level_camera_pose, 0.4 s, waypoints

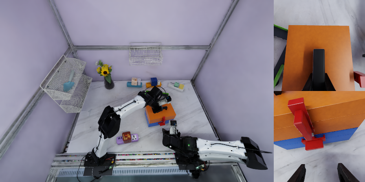R 217 790 300, -14 58 80, 99 11 9, 55. L 178 721 431, 58 80 12, 20 0 -98, 16. Camera 874, 0 77 64, 100 0 0
R554698325486558580599511509055 L545680358558580512520500402016

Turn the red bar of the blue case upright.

R551699327483547587598500519056 L545680358558580512520500402000
